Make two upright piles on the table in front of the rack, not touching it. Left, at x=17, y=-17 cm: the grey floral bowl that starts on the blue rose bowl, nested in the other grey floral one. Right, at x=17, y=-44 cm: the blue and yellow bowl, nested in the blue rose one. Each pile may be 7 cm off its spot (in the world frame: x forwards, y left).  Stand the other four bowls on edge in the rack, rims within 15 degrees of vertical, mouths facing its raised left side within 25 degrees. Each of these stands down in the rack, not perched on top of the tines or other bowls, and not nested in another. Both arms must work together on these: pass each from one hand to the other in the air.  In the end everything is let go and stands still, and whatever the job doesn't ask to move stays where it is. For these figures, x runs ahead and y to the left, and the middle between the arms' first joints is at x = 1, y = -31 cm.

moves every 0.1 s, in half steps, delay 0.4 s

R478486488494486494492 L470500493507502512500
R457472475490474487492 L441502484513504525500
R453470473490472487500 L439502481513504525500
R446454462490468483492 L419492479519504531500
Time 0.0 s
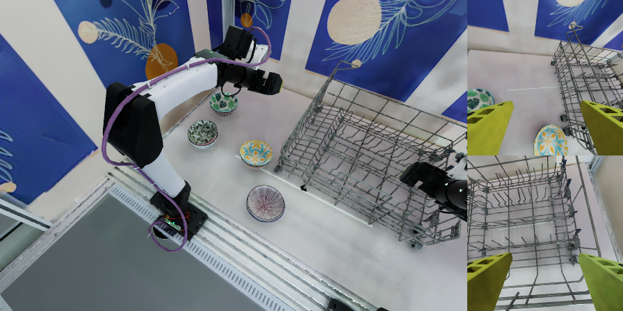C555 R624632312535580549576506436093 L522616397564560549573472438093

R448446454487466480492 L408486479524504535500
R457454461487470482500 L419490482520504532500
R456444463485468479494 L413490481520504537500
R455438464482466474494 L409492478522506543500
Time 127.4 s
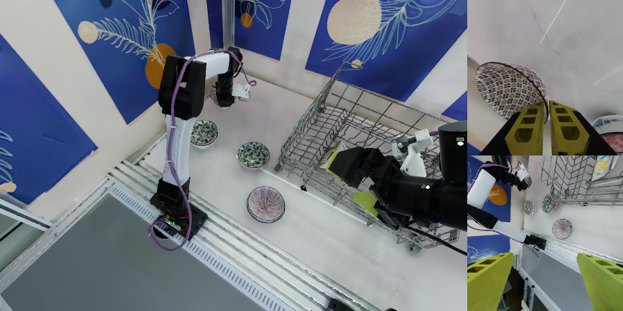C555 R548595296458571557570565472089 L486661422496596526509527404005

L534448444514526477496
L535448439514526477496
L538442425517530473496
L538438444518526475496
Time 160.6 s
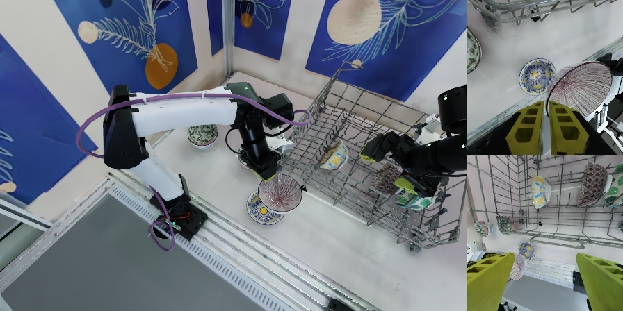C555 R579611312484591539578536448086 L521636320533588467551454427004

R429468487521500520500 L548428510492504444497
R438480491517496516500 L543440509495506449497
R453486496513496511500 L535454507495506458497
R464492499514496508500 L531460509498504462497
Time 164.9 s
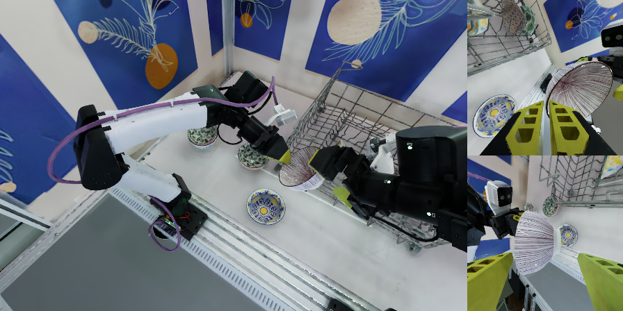C555 R543605305456568559568568472091 L531615321577542451508418443004

R480532529494502501500
R482526525495502503500
R483522522
R485516518
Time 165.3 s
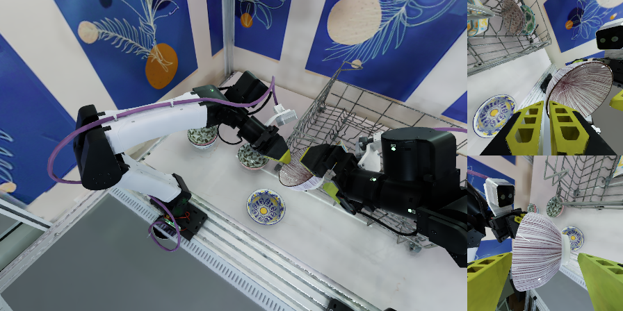C555 R539607308454566560567570474091 L531615321577542451508418443004

R484518517494502501500
R484518517494502501500
R484520517494502501500
R488516515496504500492
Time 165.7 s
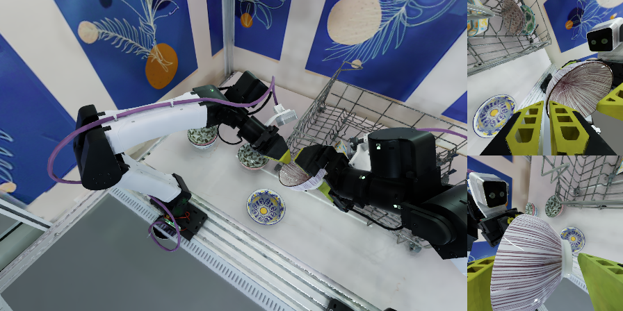C555 R538610310454566560567570474091 L531615321577542451508418443004

R489516513496504500492
R491516512496504500491
R494516513496504500500
R496514512496504500460
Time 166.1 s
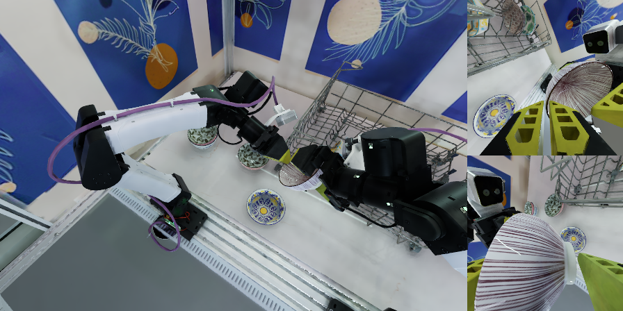C555 R537611311454567559567569474088 L531615321577542451508418443004

R496512512496504500460
R494512513496504500473
R488498512499502506479 L501496497
R488498512499500506479 L501496497
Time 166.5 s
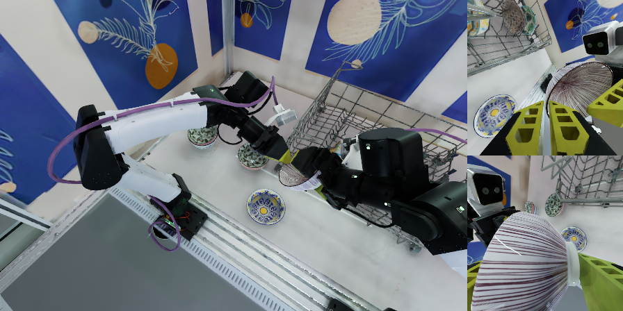C555 R537612311454567559567569473063 L531616321577542451508418443004

R488498512500500504479 L501496497
R490496511 L501494497500502496497
R492494510 L501492494500504493497
R493492507 L501490494500504493497
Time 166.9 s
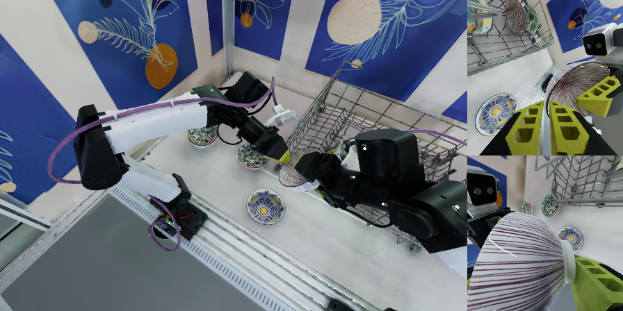C555 R537614311456569558568567471057 L531617321576544452511418443004

R493492507 L501490494500504493497
R493492507 L501490494500504493497
R493492507 L501490494500504493497
R494490506 L503490493500504493497
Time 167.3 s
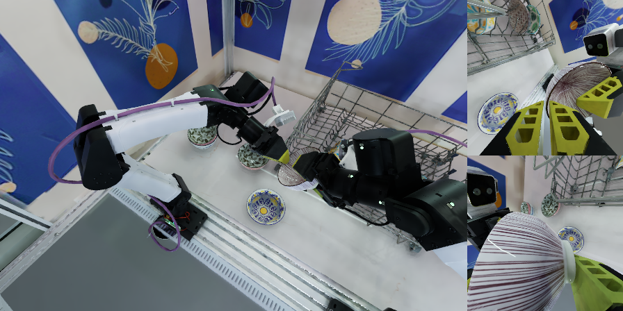C555 R537615312457569558568567470057 L530617322576545453513419443004

R494490506 L503488493500504493497
R494490506 L503488493500504493497
R494488506 L503488493500504493497
R493488504 L503488493500504493497
R493488504 L503488493500504493497
R493488504 L503486493500504493497
R493488504 L503486493500504493521
R493488504 L503488493500504493521
R493488504 L501490494500504493515
R497486499
R497486499
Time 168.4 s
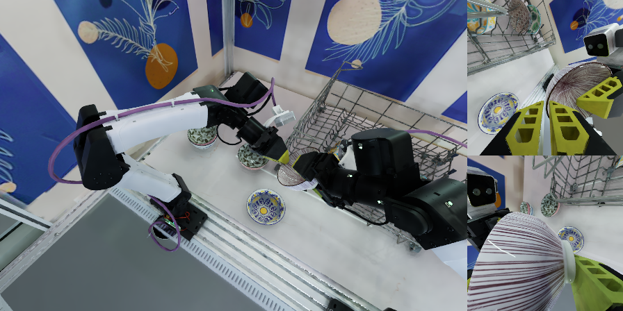C555 R537615312457570557567567469057 L530617322576544453512418444008

R497486499
R497488499 L471492506501502502510
R496488498 L444484516500504504510
R497488499 L419478524501506506505
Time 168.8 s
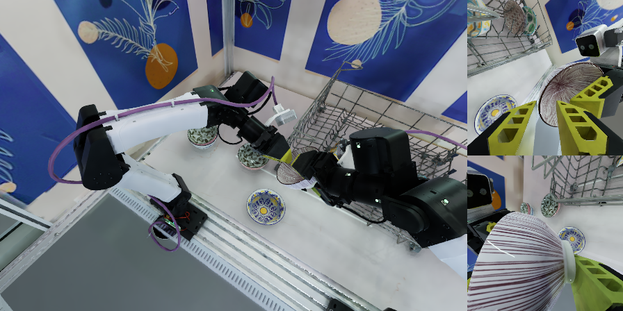C555 R537615313457569558566568468057 L531616321577542452509418444024

R505496497 L425492523501502513500
R539508502492502486490 L431530526501502528500
R567512510488502477490 L437570531498498543500
R590516517486502469490 L440590551500494554500
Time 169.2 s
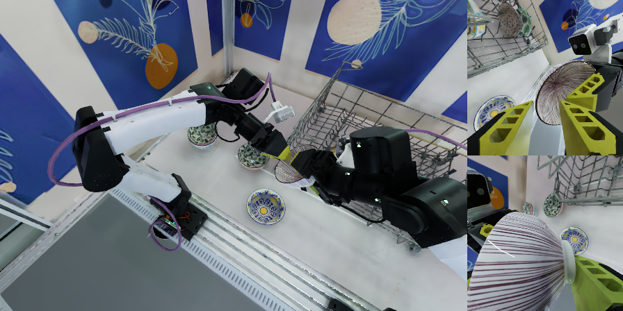C555 R535613313454566559565570472057 L527610324578537450502419442033

R577522507485502472490 L446584538500494549500
R574526499482498471490 L447588540501496551500
R577526500478498469490 L447592547503494555500
R590522508479500466490 L446602561502492560500
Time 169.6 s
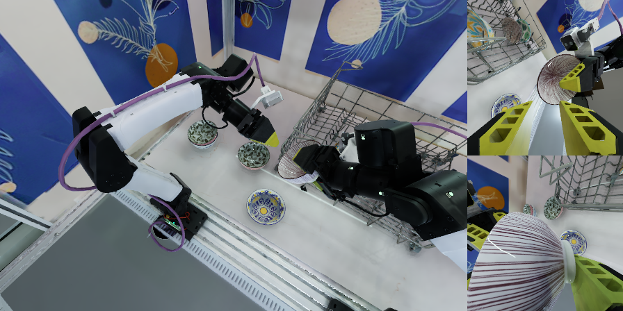C555 R541612317459569559569566470056 L522609330578539451502421439033

R580520505479502470490 L448594549499494557500
R581526498479504470490 L444592546501496558500
R587528496478504469490 L440590548503498562500
R603530503479508466490 L438596556503498566500
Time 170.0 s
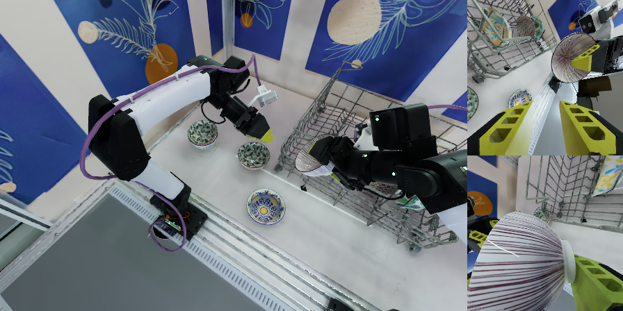C555 R552612322468576556576556466056 L520616339575548455510424436033

R585526497482508471490 L439584538497498560500
R578526497480508468490 L433588536496498563500
R573526497478506464490 L428588539498498565500
R580522505476508461490 L426594548498498569500
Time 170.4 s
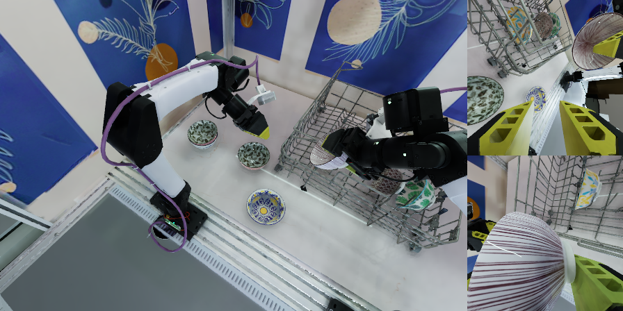C555 R562613327477581553580547463056 L519624349570559460520430432033

R588530505473510456490 L422600553498498574500
R592532500471512452490 L417602553499498575500
R585532493470512455490 L416594547500498573500
R585534490469514453490 L416596547499498575500
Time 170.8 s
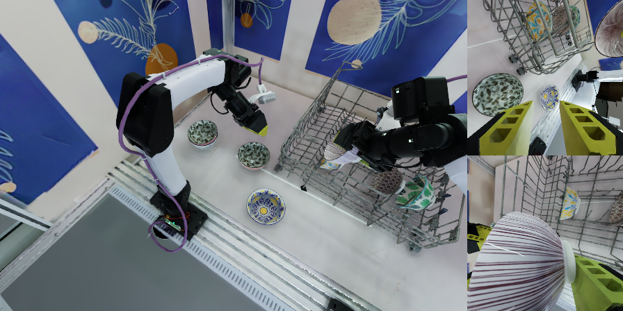C555 R570614332488585551584536460056 L518632357562570464530437429033

R589534488469514449490 L419596552501498579500
R578530482470514455490 L424586540500496573500
R583532482470514451490 L427566514495498561500
R589532485467516445490 L430544493493498549500
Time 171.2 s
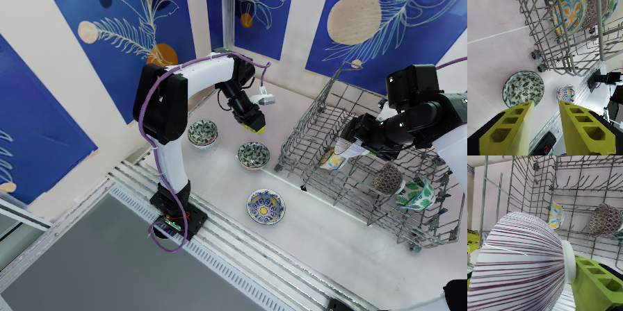C555 R579616337504589546588519456056 L516641367549581469542447426033

R597532490465516439490 L438532487491500543500
R601534492463516436490 L439530485490500541500
R580526477468514447490 L439530485489498540500
R573522474469514449490 L438530484489498540500
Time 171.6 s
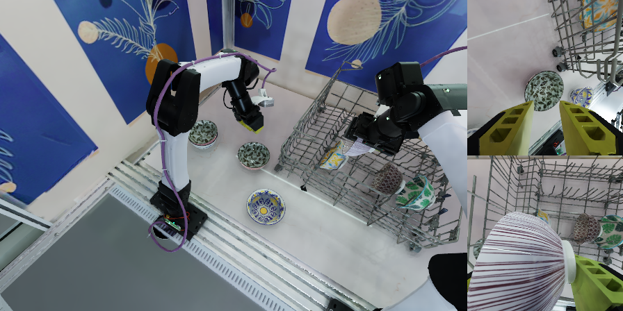C555 R586620341521589539587500452056 L514648374538589474549456425033

R569518474470514451490 L438532484489498540500
R567516480470514451490 L438532484488500538500
R564520477469512453490 L440530483487500536500
R557518470469512458490 L445524480488500533500
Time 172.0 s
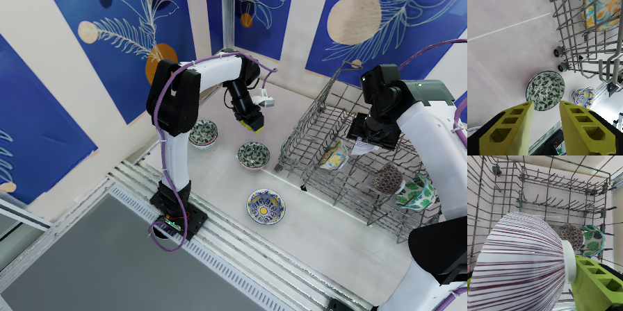C555 R594625346540586531583480448056 L515648374538589474550457425033

R552510466472510461490 L450512476489500528500
R547504466475510464490 L459504478490500522500
R546502467476508465490 L470500481492500517500
R543504467475508466490 L479498485493500511500
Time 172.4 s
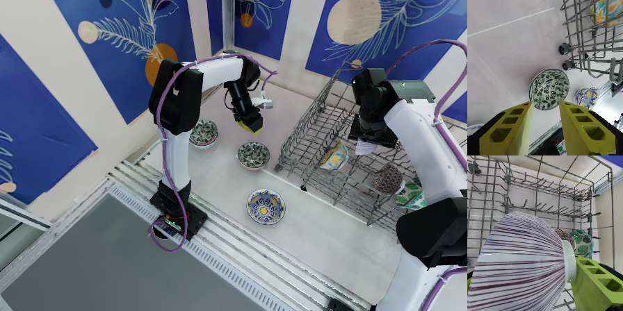C555 R600629349553581525577466447056 L512651374531591473553460425033

R542506469475508466490 L487500489494500506500
R537504468477508470490 L493500493
R533500466476506472490 L498500497
R529494463478506476490
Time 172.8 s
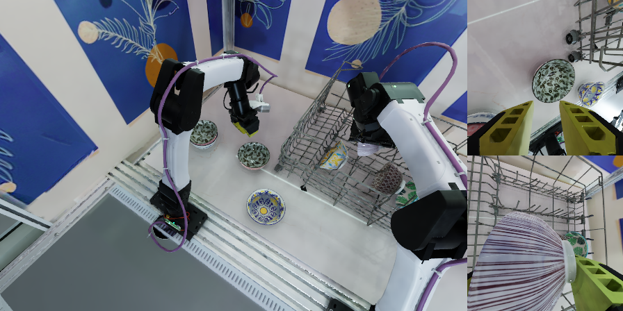C555 R603630350559578522574459446056 L508652373523593471556463426033

R528492462479506478490
R527494460479504478490
R527496460478504479490
R524498462479504480490
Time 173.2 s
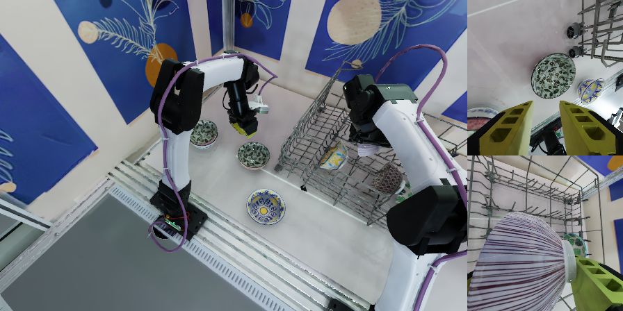C555 R604631351562576520571456446056 L507652371521593470556463426033

R520500464481504484490
R516502472484504486490
R509502480489502493490
R506504487492502495490
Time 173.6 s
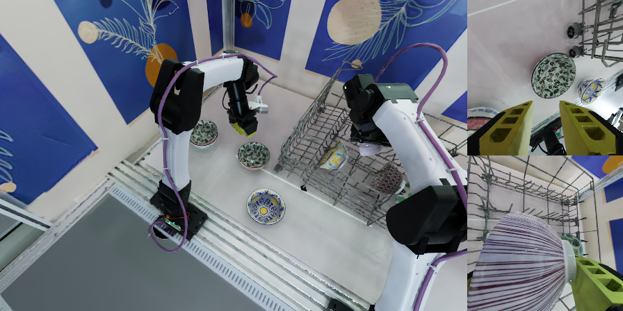C555 R605630350565573518569452446056 L507652372522593470557463426033

R501506494
R501506497
R499504498
hold
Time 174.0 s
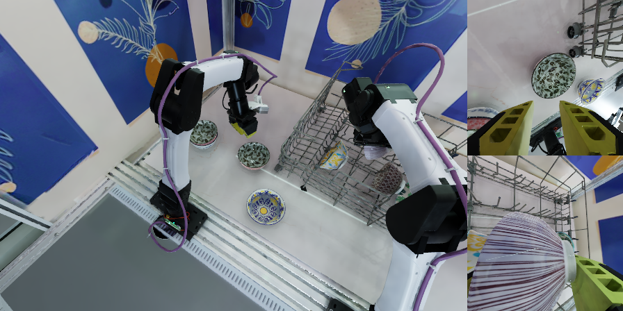C555 R607630346570571513566445449056 L507652372522593470557463426033

hold
hold
hold
R496510500500500504490
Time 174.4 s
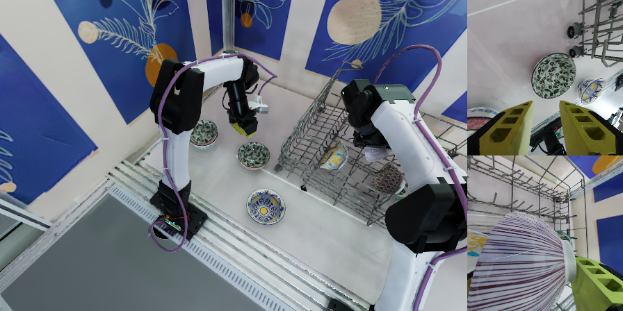C555 R607630346570570512565443450056 L507652372522593470557463426033

R494518501500500507490
R494522501500500507490
R493516504502500508490
R491516505504500510490
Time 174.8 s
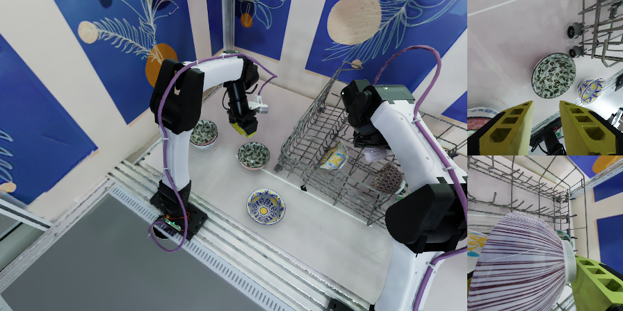C555 R607631346570570511565443449056 L507652372522593470557463426033

R490516506505500511490
R490518506505498511490
R488520507506498513490
R489514509506500513490
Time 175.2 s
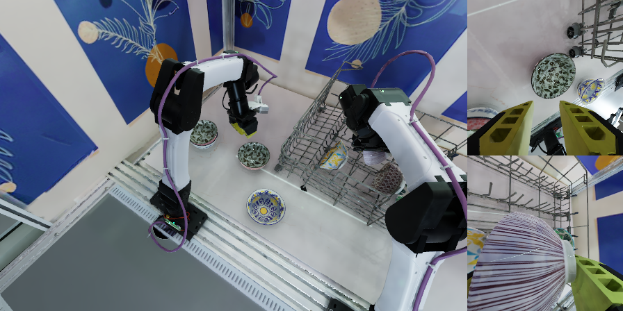C555 R608633344570571508565441452056 L507652372522593470557463427033

R490502511509500511490
R491494512509500511490
R493494511511500510490
R493494511511500510490
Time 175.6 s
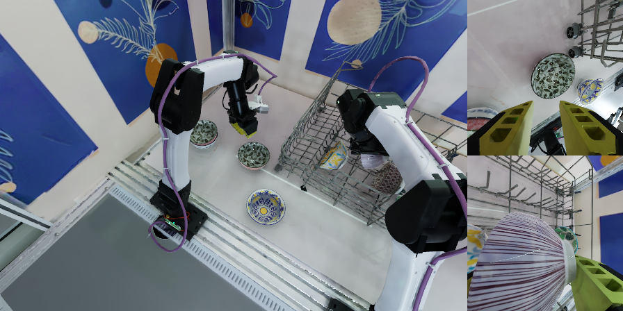C555 R607637344569572507566441453056 L507652372522593469557462427033

R493494511511500510490
R494492509508500509490
R495490508506500506490
R498488504507500503490
R499486506506498501490
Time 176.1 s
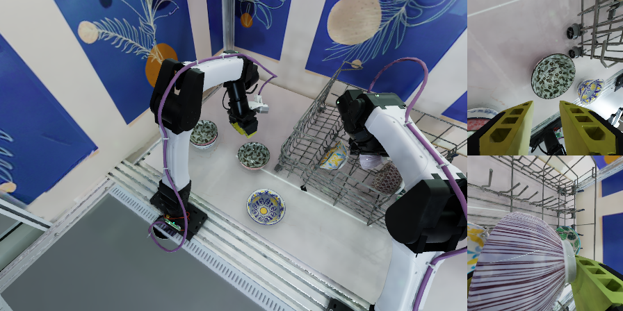C555 R606638344568573507567443453056 L507652372522593470557463427033

R500486504
R501486502
R502486499
R500486500
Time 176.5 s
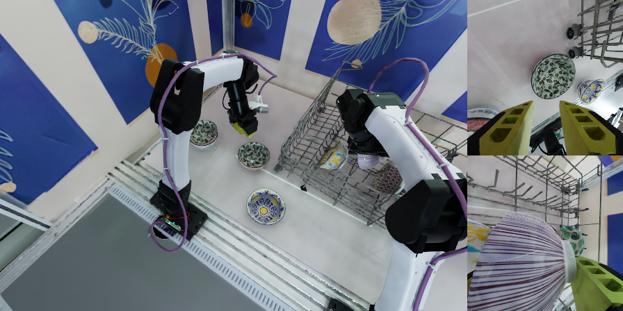C555 R605639345566575508568445452056 L507652372522593470557463427033

R500498500500500500490 L498524508499500498500
R497508499499502503490 L496548517500500496500
R497518499498504504490 L496562517
R497528502496506505490 L498564515
R496534505495506503490 L505552511504504495500
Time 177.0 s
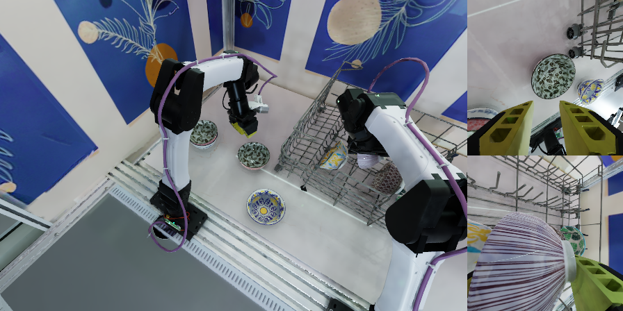C555 R605639345566575509569446452056 L507652372522593470557463427033

R494542506495506503490 L508546509504502495500
R494556501489504502490 L510540501
R493566500487504501490 L511538495
R493568497487504501490 L511530491
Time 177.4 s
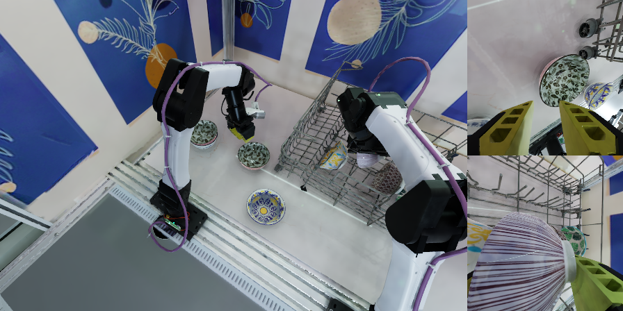C555 R605638346564576510569448450056 L506662373523592468558461428033

R493576497482504502490 L511520491502502499500
R492580495480506503490 L510510494
R492584495477506505490 L510506494
R492578495480506505490 L508506490
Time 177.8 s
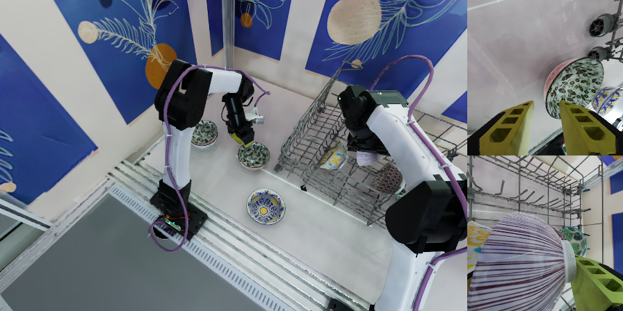C555 R605637346564576511569450448056 L506668373524592469557461428033

R493572497481506507490 L507506489
R492576495480506510490 L507504489
R494582494480506513490 L508502490497502502500
R491580489478506511490 L508500490
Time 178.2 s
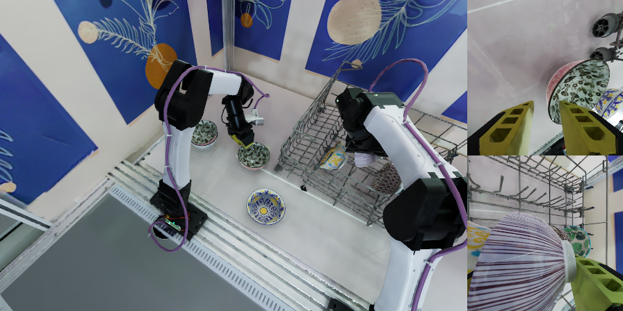C555 R605640347564576509568449448056 L506669373524592470557461427033

R490576487478504511490 L505500490
R487576487478502511490 L505498492
R487574487477502509490 L502496496
R487574487477502509490 L501496497
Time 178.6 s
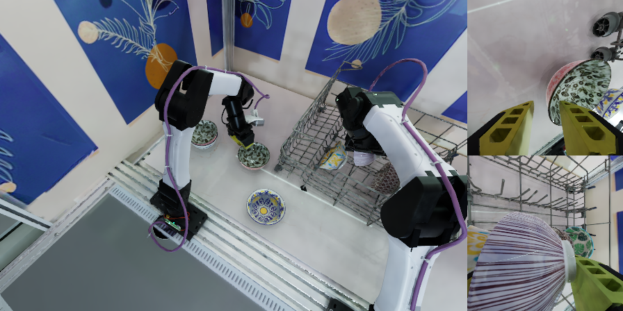C555 R605641348563577509568450446056 L506670373524592469556461427033

R487574487477502509490 L501496497
R489570486476500507490 L501496497
R489558481478500506490 L499496498
R486538481483498506490 L499496498
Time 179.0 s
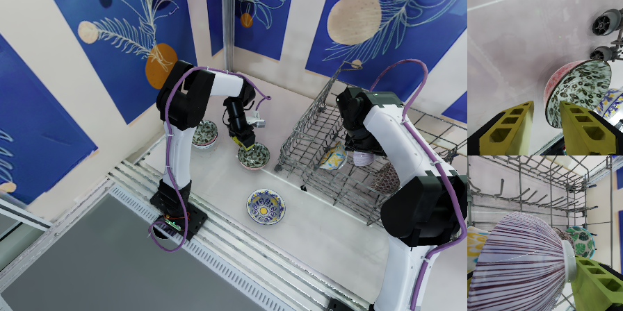C555 R605642348563578509568451445056 L507670372523592469556461427033

R485520479485496507490 L500496500
R486508481489496505490
R484506482489496505490
R485506483489496505490
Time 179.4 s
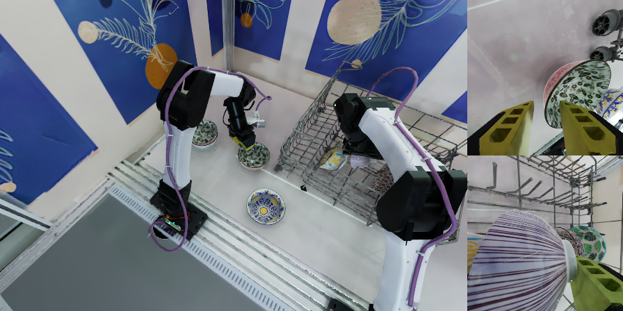C555 R606649349562578504567449446055 L507670372523592468556461427033

R487504482490496504490
R487504482490496504490
R487504482491496505490
R487500487493496504490
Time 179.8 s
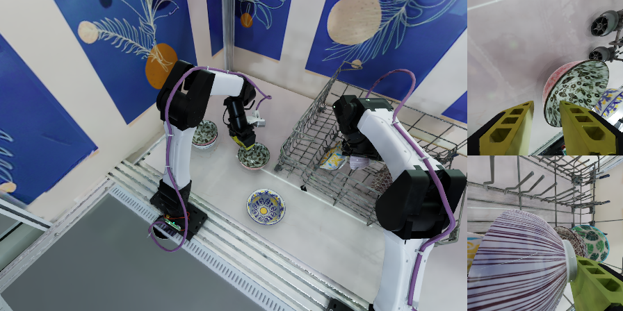C555 R606650349562578503567449446055 L507670372523592468556461427033

R488498488493496504490
R488498488493496504490
R488498488493496504490
R488498488493496504490
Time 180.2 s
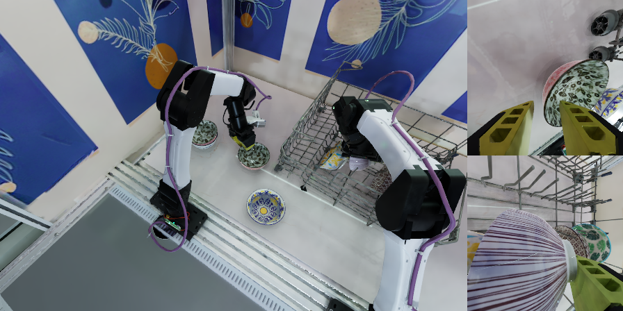C555 R606651348562579502567449447055 L507670372523592468556461427033

R488498488493496504490
R488498488493496504490
R488498488493496504490
R488498488493496504490
R488498488493496504490
R493486485496494498490
R500474484499490491490
R500462481499488491490
R502446480498488489490
R503432482498488489490
R503420482500488488490
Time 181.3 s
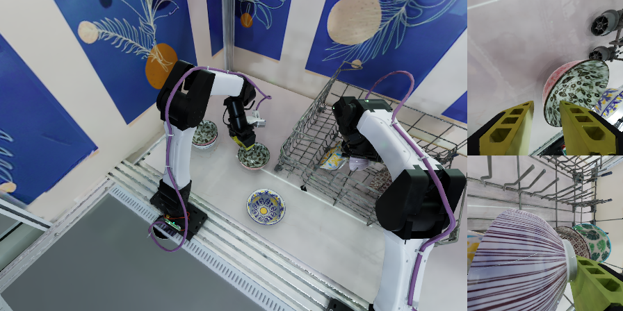C555 R606651348562579502567449447055 L507670372523592468556461427033

R503410482503486489490
R506398482506486487490
R506386482508486486490
R507376481509486485490
